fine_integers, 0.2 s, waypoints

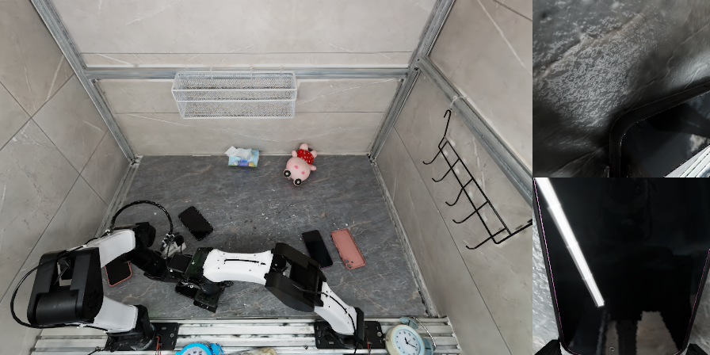R 115 100 25, 0 0 -100, 95 -32 0, 72. L 162 238 20, -18 -51 -84, -25 -80 54, 13. Camera -117 -57 888, 64 -1 -77, -1 -100 0
11480,9954,2477,-25525,-18285,20,7236,16195,23814,2014,25459,-4012,-1376,1336

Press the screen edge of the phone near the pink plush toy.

11323,9480,1787,-25677,-18393,357,7170,16103,23624,1829,25430,-4124,-1336,1324
